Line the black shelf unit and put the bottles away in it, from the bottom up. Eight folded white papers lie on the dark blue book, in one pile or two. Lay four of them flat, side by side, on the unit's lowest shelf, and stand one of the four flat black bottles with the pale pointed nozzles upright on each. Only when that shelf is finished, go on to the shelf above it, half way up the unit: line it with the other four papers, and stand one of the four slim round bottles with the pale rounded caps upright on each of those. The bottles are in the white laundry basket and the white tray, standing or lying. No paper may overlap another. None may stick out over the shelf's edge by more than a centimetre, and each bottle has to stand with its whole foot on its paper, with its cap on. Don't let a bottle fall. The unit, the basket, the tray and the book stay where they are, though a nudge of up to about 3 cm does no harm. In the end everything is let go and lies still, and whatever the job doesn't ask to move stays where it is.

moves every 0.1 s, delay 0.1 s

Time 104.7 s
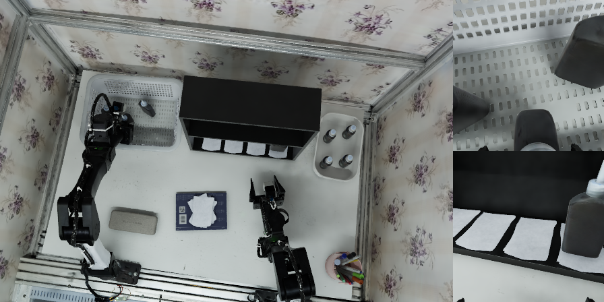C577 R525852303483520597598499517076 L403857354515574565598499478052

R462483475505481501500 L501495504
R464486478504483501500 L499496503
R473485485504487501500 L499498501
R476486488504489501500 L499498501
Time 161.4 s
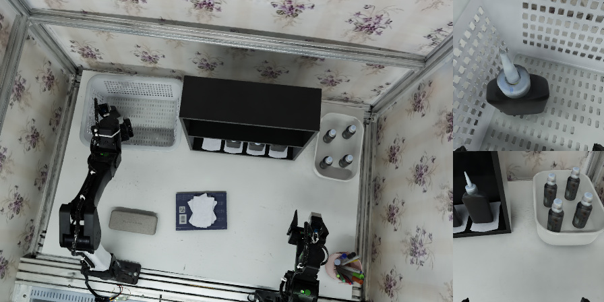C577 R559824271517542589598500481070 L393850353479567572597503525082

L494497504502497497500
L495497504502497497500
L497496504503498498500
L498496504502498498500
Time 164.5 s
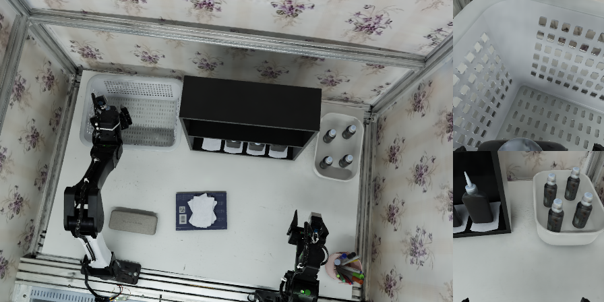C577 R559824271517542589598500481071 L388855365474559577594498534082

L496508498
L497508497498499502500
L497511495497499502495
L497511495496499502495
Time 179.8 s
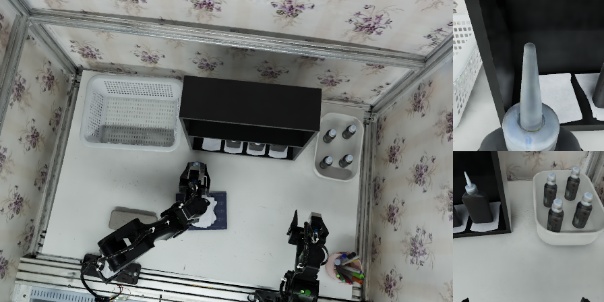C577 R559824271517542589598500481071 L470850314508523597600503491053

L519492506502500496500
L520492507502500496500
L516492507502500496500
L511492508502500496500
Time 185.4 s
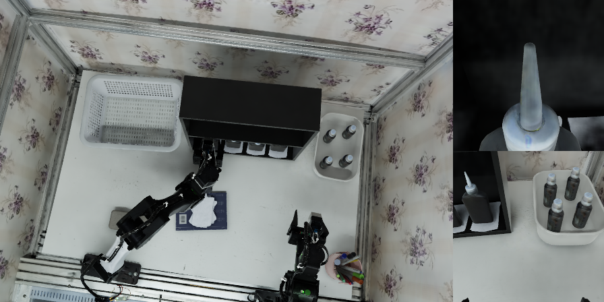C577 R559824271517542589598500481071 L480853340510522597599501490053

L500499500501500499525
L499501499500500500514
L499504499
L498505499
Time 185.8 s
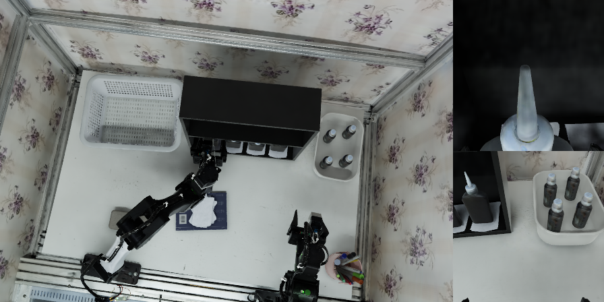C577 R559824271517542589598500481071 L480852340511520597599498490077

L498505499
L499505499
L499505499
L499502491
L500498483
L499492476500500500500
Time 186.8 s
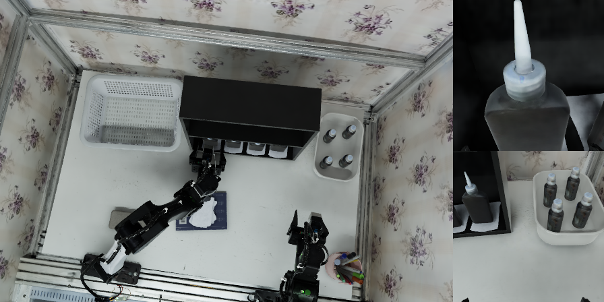C577 R559824271517542589598500481071 L479854332510524597599503488077

L491484462498496497500
L491487460496496497500
L490490459495496497500
L489495459494495498500
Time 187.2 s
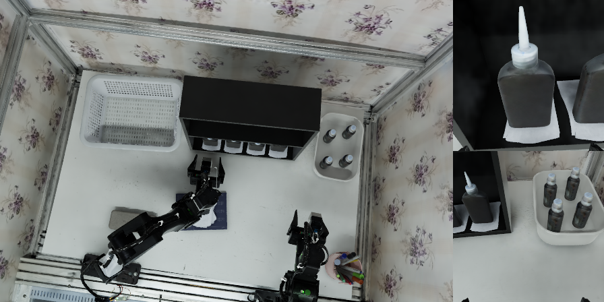C577 R559824271517542589598500481071 L478851320510526596599502489077

L488499458494495499500
L487501459494495499500
L485501458494495499500
L484501459495495499500
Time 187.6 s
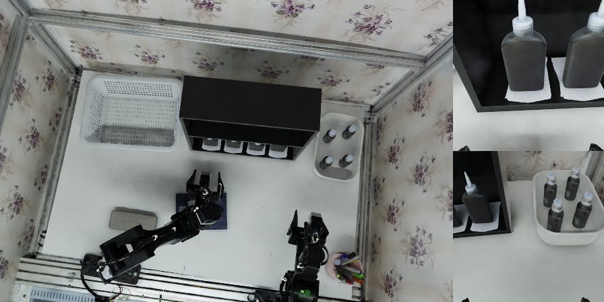C577 R559824271517542589598500481071 L477851307510532594599502489077

L484501459495495499500
L484502459495495499500
L483502459495495499500
L482502459496496500500
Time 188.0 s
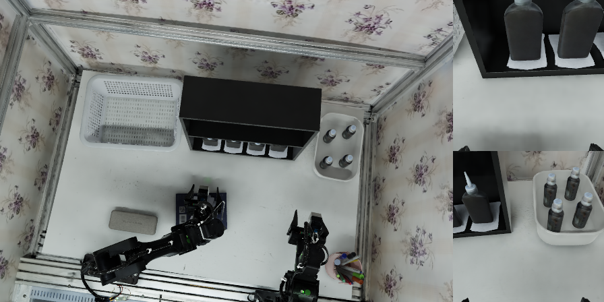C577 R559824271517542589598500481071 L476853294510538592599500489077

L480502459496496500500
L482503461496496500505
L485503465497496500505
L486501476498496500500
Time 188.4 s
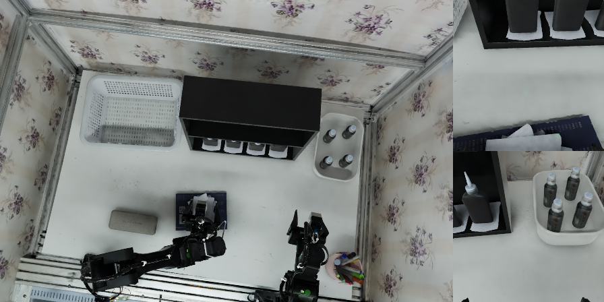C577 R559824271517542589598500481071 L475854282511543590599499488079

L488498480499496500500
L491495483499496499500
L493493484500496499500
L495492486500497499500
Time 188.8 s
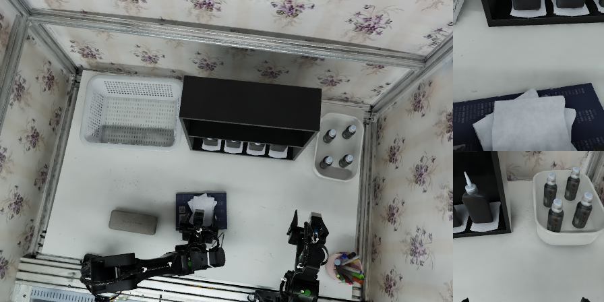C577 R559824271517542589598500481071 L473858273509548587599500489081

L494493490501497499500
L494496495502497500500
L495498497502498500500
L496500499502498500500
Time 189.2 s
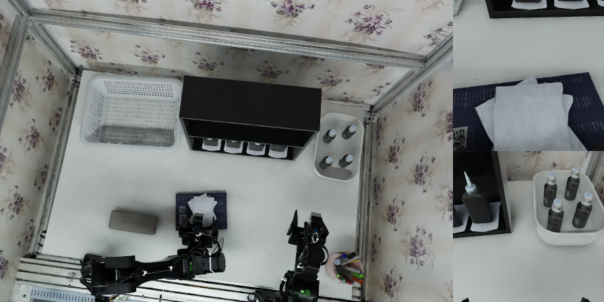C577 R559824271517542589598500481071 L473858270509549587600499490081

L497503499503498500500
L497504499
L497503499
L496500499503499501500
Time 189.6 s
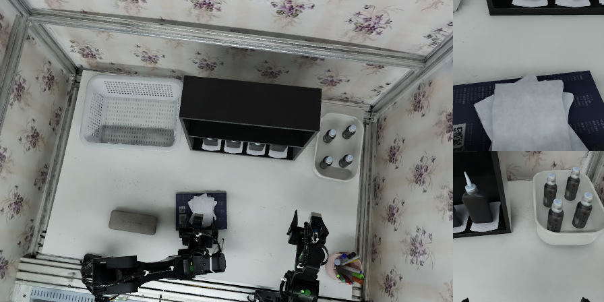C577 R559824271517542589598500481071 L473859270509549587600498491081

L496499500503499501500
L495499500503499501500
L495499499503499501500
L495499499502499502500
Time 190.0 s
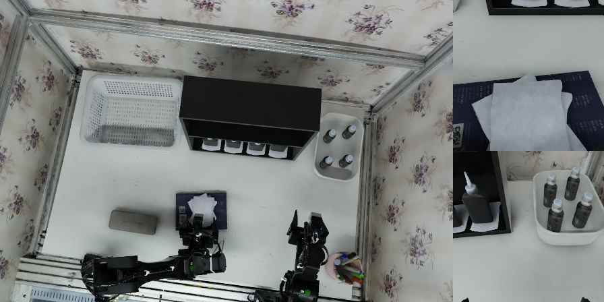C577 R559824271517542589598500481071 L473859270509549587600498491081

L495500500
L496500501
L497500501
L498501500
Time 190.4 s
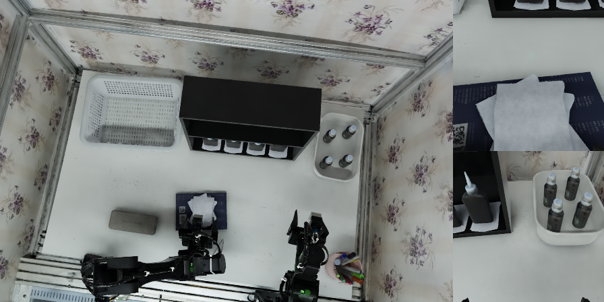C577 R559824271517542589598500481071 L472859270508547588600498492081

hold
hold
hold
hold
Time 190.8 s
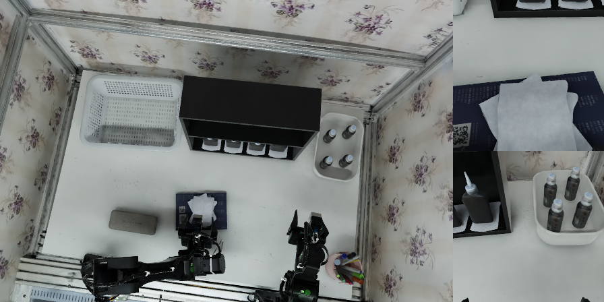C577 R559824271517542589598500481071 L472859270507547588600500492081

hold
L501503501
L501506502500499499500
L501508502
L501509502
L501508502
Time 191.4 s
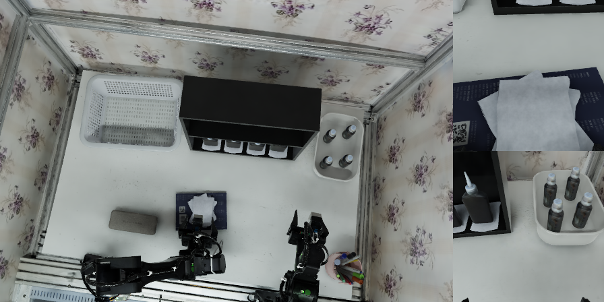C577 R559824271517542589598500481071 L472861270507548588600501492081

L502505502
L502505502
L502506502
L501505502
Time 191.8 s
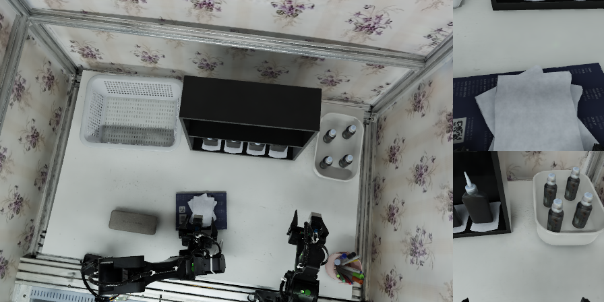C577 R559824271517542589598500481071 L472863270507548588600500492081

L501503502
L501500502
L501500502
hold
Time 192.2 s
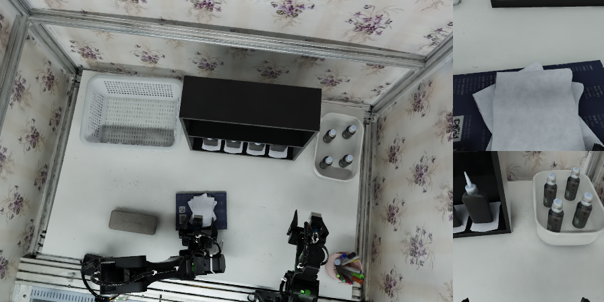C577 R559824271517542589598500481071 L472864270507548588600500492081

hold
hold
hold
hold
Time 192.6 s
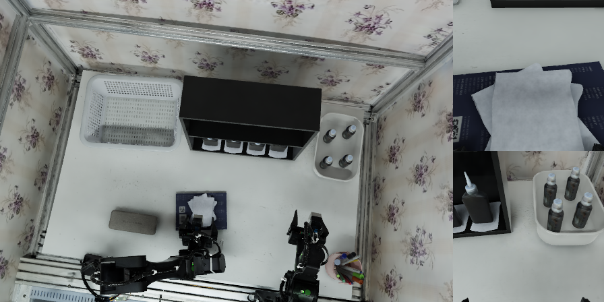C577 R559824271517542589598500481071 L472864270507547588600499492081

hold
hold
hold
L500500500500499500495
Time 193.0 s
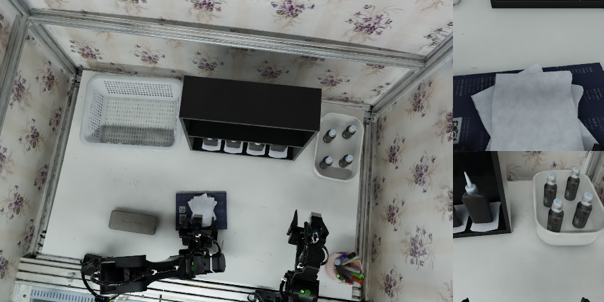C577 R559824271517542589598500481071 L472864270507547588600499492081

L500500500500499500495
L500500500500499500495
L501499500500499500495
L501499500500499500495
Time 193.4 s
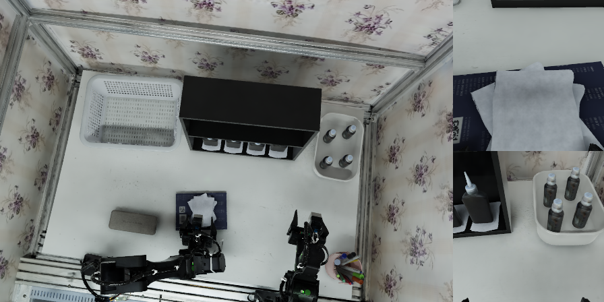C577 R559824271517542589598500481071 L472864270507547588600499493075

L501499500500500500495
L501499500500500499495
L501499500500500500495
L501499500500500500495
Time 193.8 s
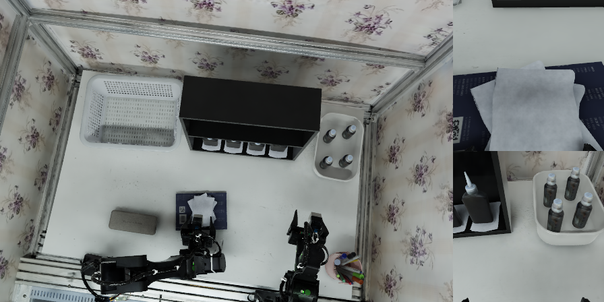C577 R559824271517542589598500481071 L472864270506547588600499493068

L501499500500500500495
L501499499500500499495
L501499500500500499495
L501500500500500499495
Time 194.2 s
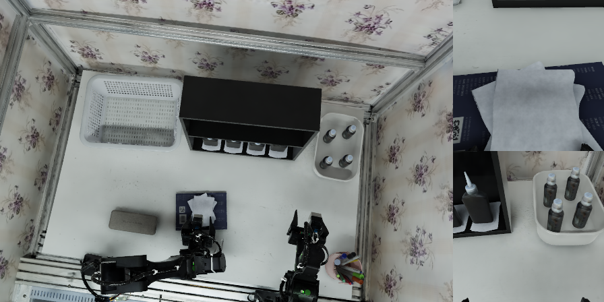C577 R559824271517542589598500481071 L472864270506547588600500493065

L503491500500500496509
L505483500500500493500
L506472502500500493500
L507462504500501494500
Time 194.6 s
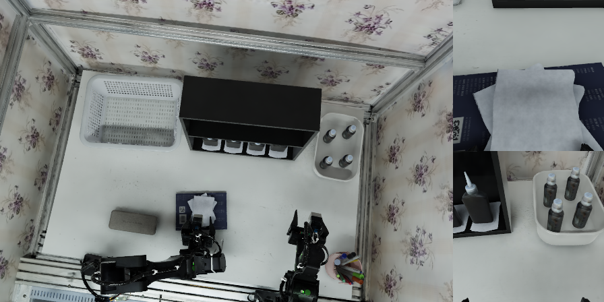C577 R559824271517542589598500481071 L472863270507547588600499493065

L508454511499501496500
L506453516
L503456520
L502459520498503503500
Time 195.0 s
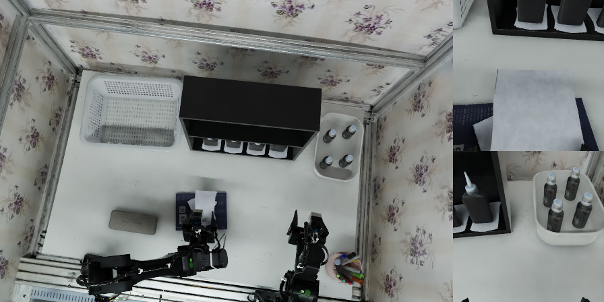C577 R559824271517542589598500481071 L474850275508546589600493495065

L502461520498504503500
L503461521498504503500
L503460521498504502500
L504459521498505502500
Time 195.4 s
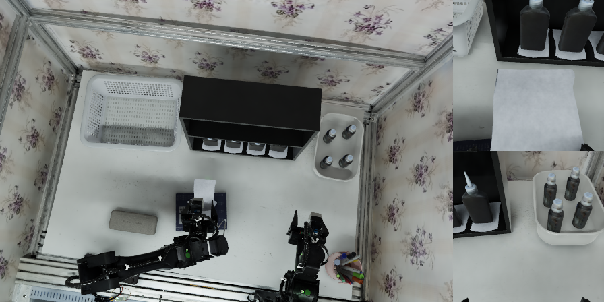C577 R559824271517542589598500481071 L474839283505546588600495496065

L504458521498505501500
L503458521499505501500
L503458521499505501500
L503458521499506501500
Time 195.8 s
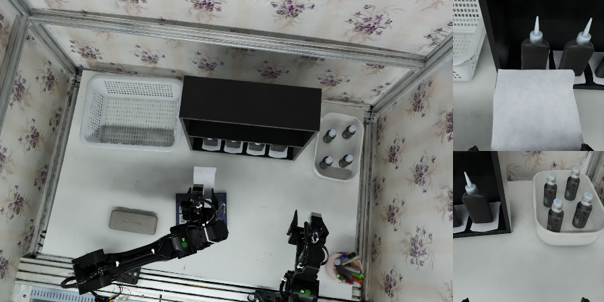C577 R559824271517542589598500481071 L474828291504547588600497497065

L504459521499506501500
L505461522499506501500
L506465523499506501500
L508470524499506501500
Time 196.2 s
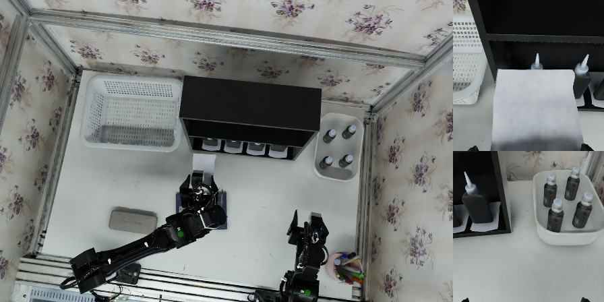C577 R559824271517542589598500481071 L474816300505547588600498496065

L509481523499505502500
L510490520498505502500
L509494515498506501500
L509494512499506500500
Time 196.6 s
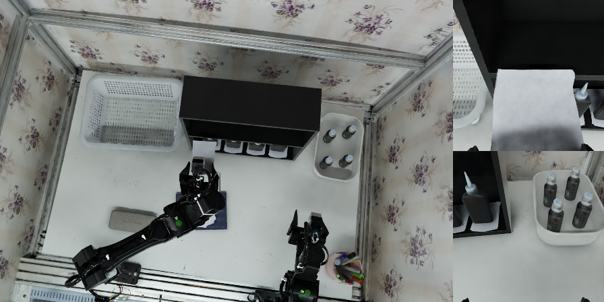C577 R559824271517542589598500481071 L474809308504547588600500496065

L508493508500505499500
L510494508500505498500
L511495509500504497500
L510496510500504497500
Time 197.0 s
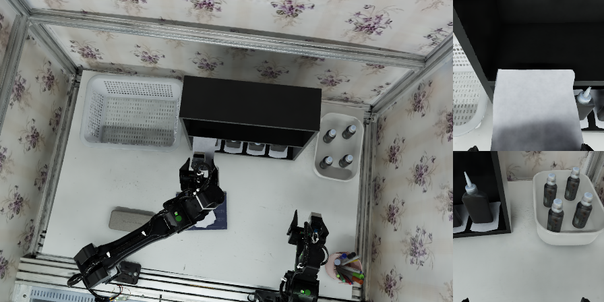C577 R559824271517542589598500481071 L474809310504548588600502494065

L510496510501504497500
L510495510501504496500
L511494508501504496500
L511493505501504495500
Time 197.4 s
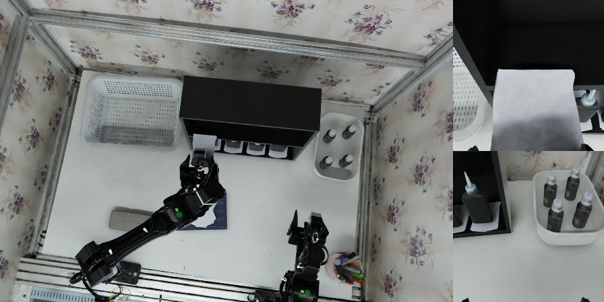C577 R559824271517542589598500481071 L474810313504549587600503494065

L511492503502504495500
L511491502502503495500
L510491502502503495500
L510492502502503495500
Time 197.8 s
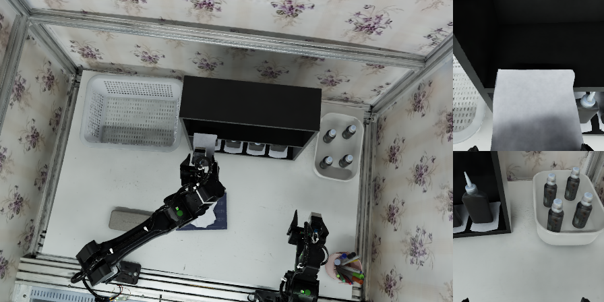C577 R559824271517542589598500481071 L474810313504549587600503494065

L509493502501503496500
L506494501501502497500
L504496501
hold
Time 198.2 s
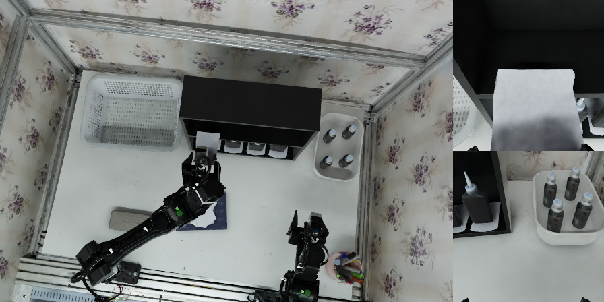C577 R559824271517542589598500481071 L476809314508547588600499491065

hold
hold
hold
L501501506
L503501512500501500500
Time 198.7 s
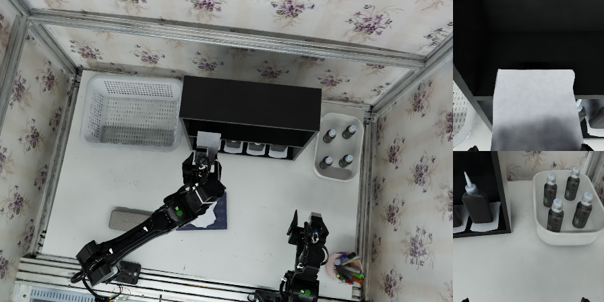C577 R559824271517542589598500481071 L477808314509547588600499491066

L503503520
L503504526
L504505529
L505505531
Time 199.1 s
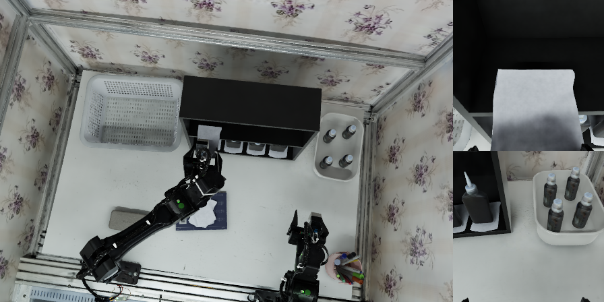C577 R559824271517542589598500481071 L477810321508547588600499491066

L504505530501501500500
L504505527
L504503520
L504502516500500500500
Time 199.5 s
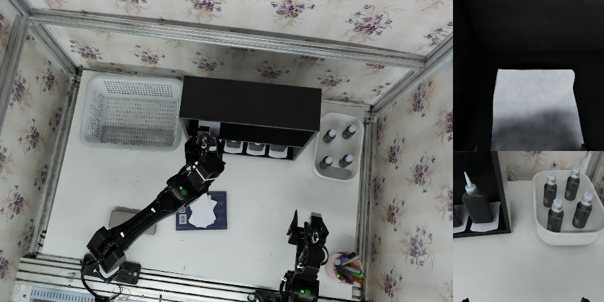C577 R559824271517542589598500481071 L478812330508547588600499492066

L503501514
L502502513
L499505511
L499505509
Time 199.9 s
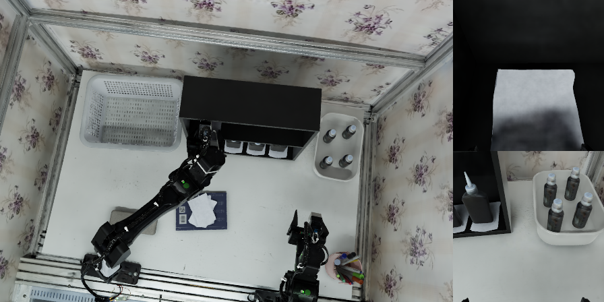C577 R559824271517542589598500481071 L479812335508547588600499492066

L501505508
L502505507
L502505507
L501505507
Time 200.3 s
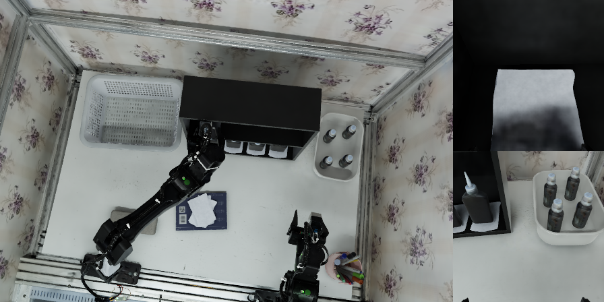C577 R559824271517542589598500481071 L479814337507548588600500492066

L500503505
L500500503
L500499502
hold
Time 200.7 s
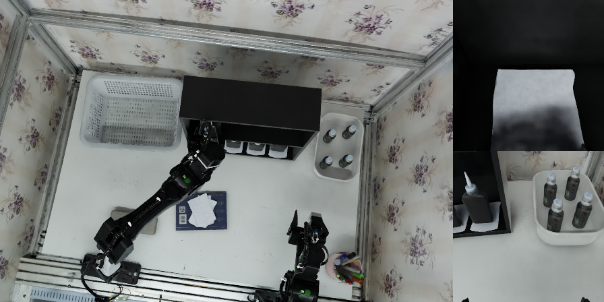C577 R559824271517542589598500481071 L479815338507548587600500492066

hold
L500500501501500499514
L500500501500500500509
hold
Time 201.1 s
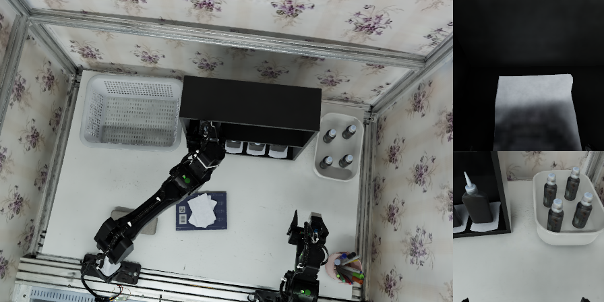C577 R559824271517542589598500481071 L479815339508547588600499492071

L499502500
L500502500
L500502499
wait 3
R493504501500499500500 L499498499500500500500
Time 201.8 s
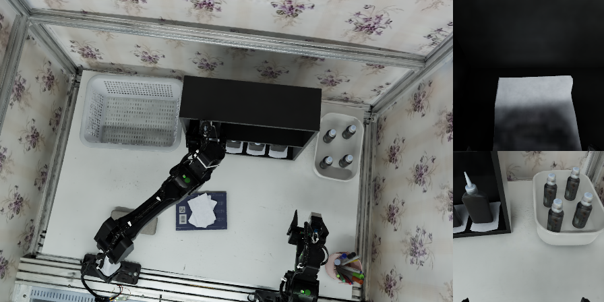C577 R559824271517542589598500481071 L479815339508547588600499492075

R486508501500498500500 L499494499501500499500
R474512503501495500500 L497488498502500498500
R468513504502494500500 L496481496503500497500
R465514504502494501500 L495480484501500499500
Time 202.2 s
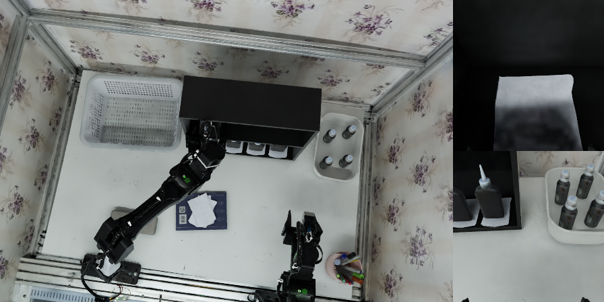C577 R552827272512543590599499487071 L479815339508547588600499492075

R465513505502495501500 L494478472500500501500
R466514504501496501500 L495476462
R466515504500496501500 L495475456
R466516504500496502500 L491481456503501497500
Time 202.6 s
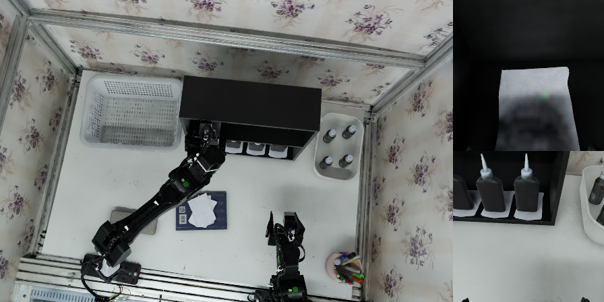C577 R538831272502542591600499499071 L479812333508548587600501490075

R465515503501496502500 L485487460504501495500
R465513502502496502500 L473494468504501495500
R464511502502496502500 L465493477504500494500
R464510502502496503505 L461492482504501494500
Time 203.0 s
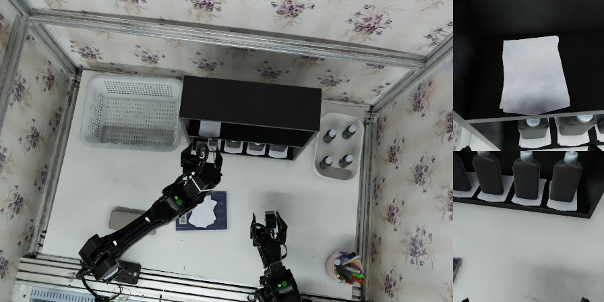C577 R525838272493546589600498509071 L475813321511549586599502486075

R464510503502496503505 L460492485504501494500
R463510502502496503500 L461495486504502495500
R463509502503495503500 L463497486503503496500
R461506503504495504500 L464499486503504496500
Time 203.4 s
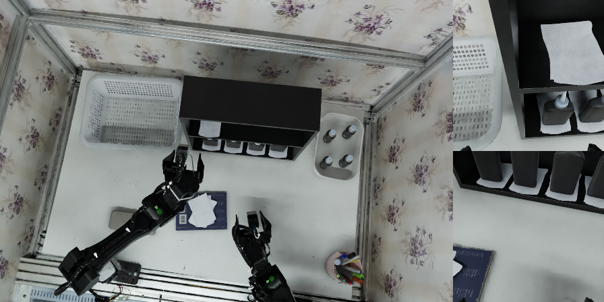C577 R511843272484547587598499519075 L461814316512548587599500487075

R460502505504495504500 L464499486503504497500
R459502505504495504505 L464500485503504497500
R457499506504495505505 L465501486503504497500
R456499506505495506505 L465503486504504498500
